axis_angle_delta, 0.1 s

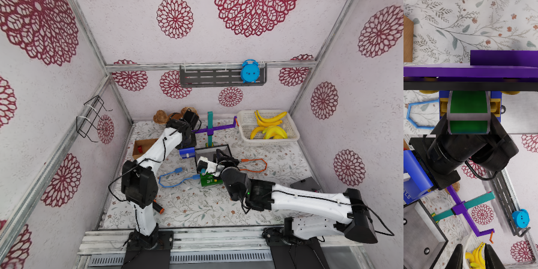R 250 2 313, 95 27 -16, 27 -42 87, 23. L 397 145 186, 39 3 -92, 15 -99 3, 40. Camera -121 67 881, 64 -1 -77, -3 -100 -2

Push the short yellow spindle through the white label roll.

right position: 0.0 0.0 0.0; rotation: -0.01 -0.20 0.98 0.1; gripper: 2.4
left position: 0.1 -0.2 -0.2; rotation: -0.48 -0.86 -0.17 0.6; gripper: 0.0
